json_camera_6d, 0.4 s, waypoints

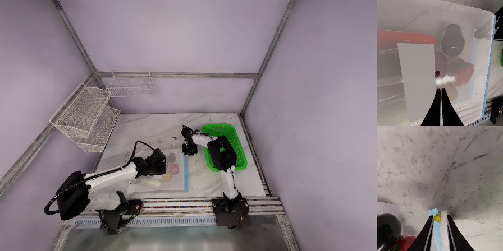R -8 210 980, -20 63 75, 98 11 17, 24. L -159 274 842, 25 34 91, 96 -18 -20, 0. Camera 911, 2 -63 -78
{"right": {"position": [-0.008, 0.210, 0.980], "rotation": [-0.023, -0.766, 0.642, 0.979, 0.113, 0.170], "gripper": 0.024}, "left": {"position": [-0.159, 0.274, 0.842], "rotation": [-0.095, -0.922, 0.375, 0.964, -0.179, -0.197], "gripper": 0.000}}

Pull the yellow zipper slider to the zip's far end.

{"right": {"position": [-0.012, 0.207, 0.981], "rotation": [-0.026, -0.766, 0.642, 0.974, 0.126, 0.189], "gripper": 0.024}, "left": {"position": [-0.163, 0.280, 0.842], "rotation": [-0.090, -0.916, 0.391, 0.968, -0.172, -0.180], "gripper": 0.000}}
